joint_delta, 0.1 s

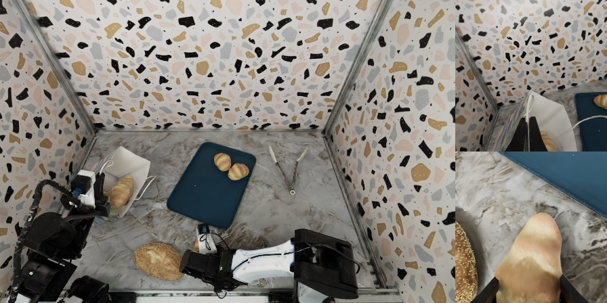R joints 79 91 41 -13 26 56, 137 5 35, 53 32 -79, 32 -93 -16, 55. L joints -19 23 33 -8 -15 16, 238 265 335, 100 -8 4, -6 -96 -27, 3. Camera -137 -64 879, 65 -2 -76, -1 -100 1

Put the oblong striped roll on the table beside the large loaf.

R500515481531505506498 L500500500500500500497
